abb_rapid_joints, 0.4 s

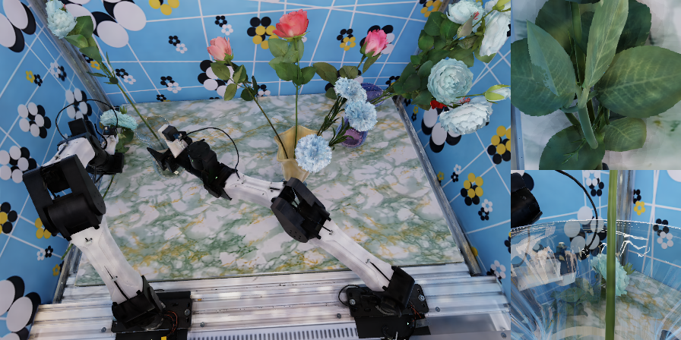R joints 53 161 133 31 -1 0, 454 300 153, 59 80 5, 80 -59 0, 72. L joints 23 124 91 -37 4 25, 454 488 23, 33 8 -94, -2 -100 -9, 3. Camera -88 29 827, 53 -1 -85, -5 -100 -2
T_ROB_R: MoveAbsJ [53.5,161.1,133.1,30.9,-0.6,0.2], vmax, fine, tool0;
T_ROB_R: g_MoveTo 72.0;
T_ROB_L: MoveAbsJ [23.0,124.5,91.4,-37.0,3.7,24.6], vmax, fine, tool0;
T_ROB_L: g_MoveTo 2.6;

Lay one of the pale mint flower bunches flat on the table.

T_ROB_R: g_MoveTo 59.3;
T_ROB_L: MoveAbsJ [22.3,124.6,90.2,-35.8,3.9,24.1], vmax, fine, tool0;
T_ROB_L: g_MoveTo 0.0;
